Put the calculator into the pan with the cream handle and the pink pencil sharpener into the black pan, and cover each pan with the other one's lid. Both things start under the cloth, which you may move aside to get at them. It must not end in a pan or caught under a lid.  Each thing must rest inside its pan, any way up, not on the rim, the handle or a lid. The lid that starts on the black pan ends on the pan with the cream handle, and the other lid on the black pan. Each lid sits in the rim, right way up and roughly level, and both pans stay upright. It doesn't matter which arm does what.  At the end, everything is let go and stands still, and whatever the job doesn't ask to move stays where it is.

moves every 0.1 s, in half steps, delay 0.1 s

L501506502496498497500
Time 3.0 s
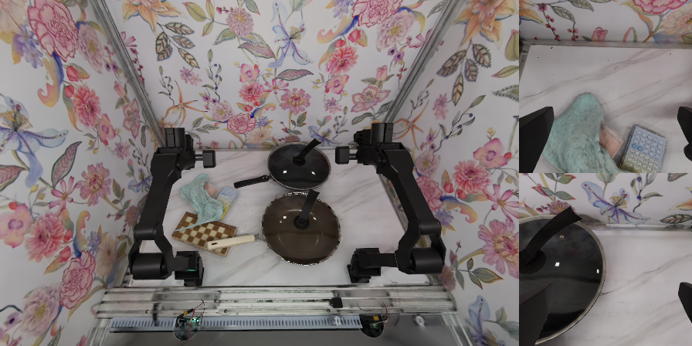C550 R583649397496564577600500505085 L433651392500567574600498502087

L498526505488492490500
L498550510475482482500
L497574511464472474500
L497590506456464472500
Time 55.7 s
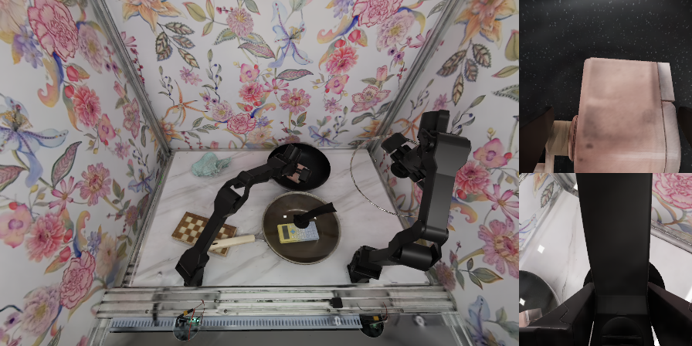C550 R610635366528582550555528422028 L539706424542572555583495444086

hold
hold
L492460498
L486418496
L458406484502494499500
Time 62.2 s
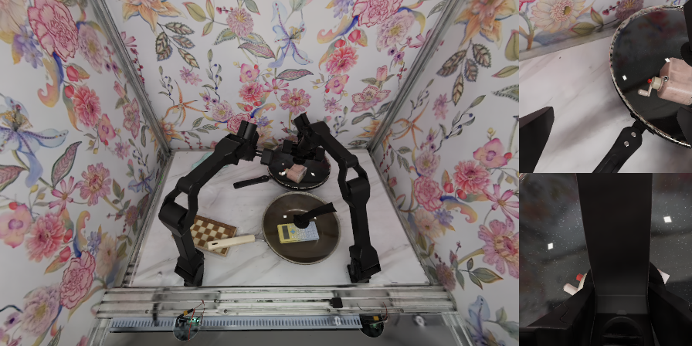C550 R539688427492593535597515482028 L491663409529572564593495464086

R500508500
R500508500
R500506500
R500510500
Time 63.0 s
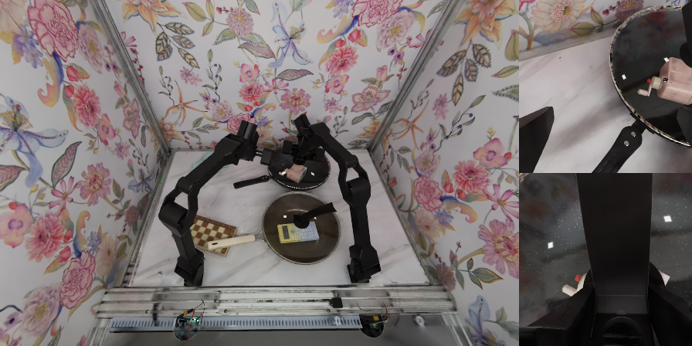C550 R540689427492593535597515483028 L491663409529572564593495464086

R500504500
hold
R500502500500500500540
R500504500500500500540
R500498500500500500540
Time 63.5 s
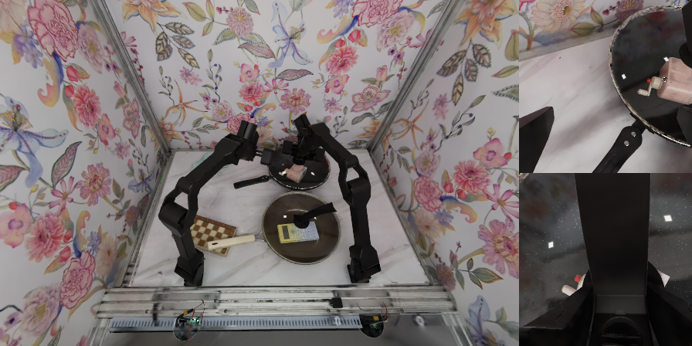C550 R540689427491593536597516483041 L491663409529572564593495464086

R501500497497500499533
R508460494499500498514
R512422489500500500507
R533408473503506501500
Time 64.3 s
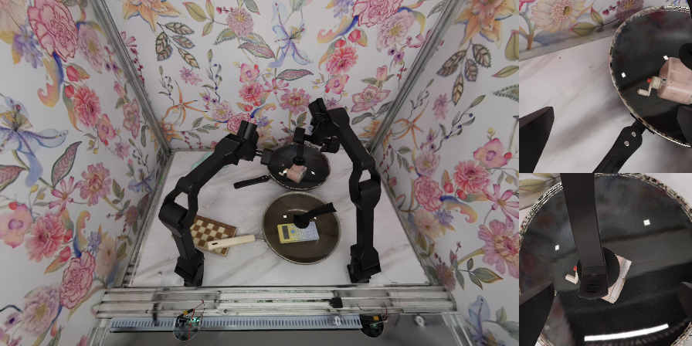C550 R550664419493591540596517478085 L491663409529572564593495464086

R511488490
R497506499
R500506500
R500504500
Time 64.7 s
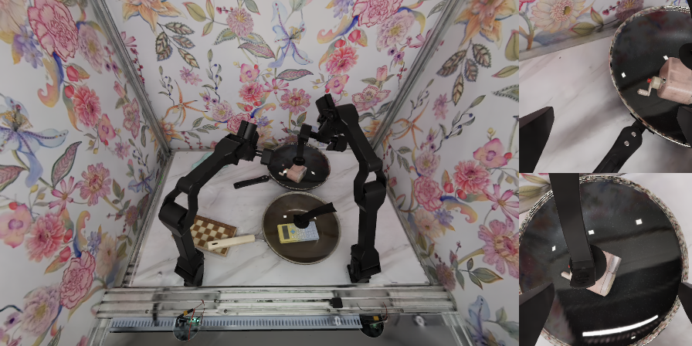C550 R554660417493591540595518476085 L491663409529572564593495464086

R500504500
R498502501
hold
hold
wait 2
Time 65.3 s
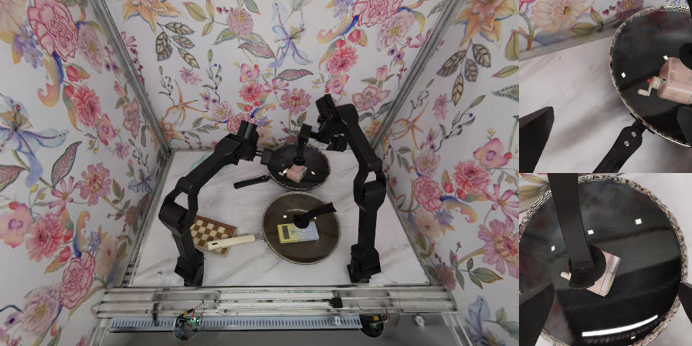C550 R554660417493591540595517476085 L491663409529572564593495464086

hold
hold
hold
hold
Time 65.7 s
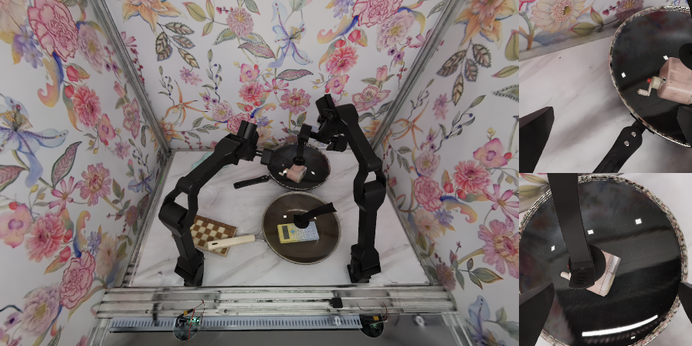C550 R554660417494592540595517476085 L491663409529572564593495464086

hold
hold
hold
hold
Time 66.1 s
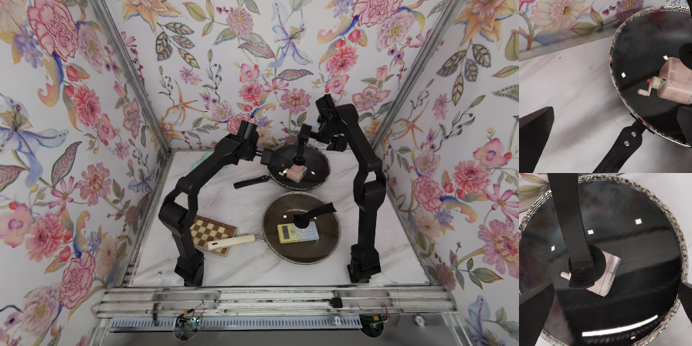C550 R554660417493591540595517476085 L491663409529572564593495464086

hold
hold
hold
hold
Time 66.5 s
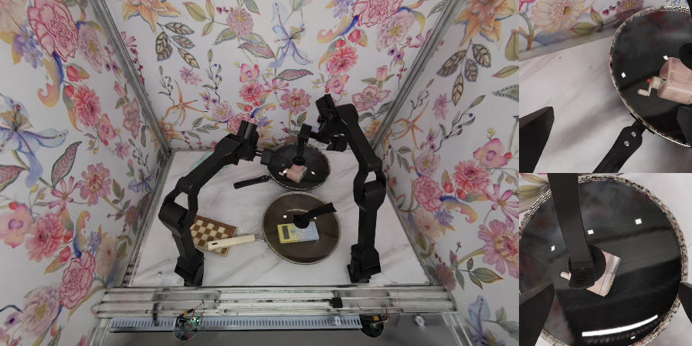C550 R554660417494592540595517476085 L491663409529572564593495464086

done
